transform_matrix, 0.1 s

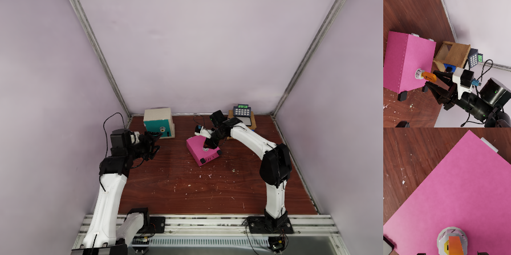R 385 -12 136, 16 47 -87, 94 -35 -2, 38. L 290 222 296, 70 -56 -45, 37 -26 89, 69. Camera -112 59 873, 64 1 -77, 0 -100 -2
right matrix: 0.308 0.938 0.157 0.385 0.815 -0.345 0.466 -0.012 0.492 -0.015 -0.871 0.136; gripper: 0.038
left matrix: 0.612 0.369 0.699 0.290 0.790 -0.258 -0.556 0.222 -0.025 0.893 -0.450 0.296; gripper: 0.069

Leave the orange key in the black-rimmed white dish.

right matrix: 0.311 0.936 0.166 0.386 0.818 -0.352 0.454 -0.014 0.483 -0.005 -0.875 0.134
left matrix: 0.611 0.369 0.700 0.290 0.791 -0.259 -0.555 0.222 -0.024 0.893 -0.450 0.296; gripper: 0.070
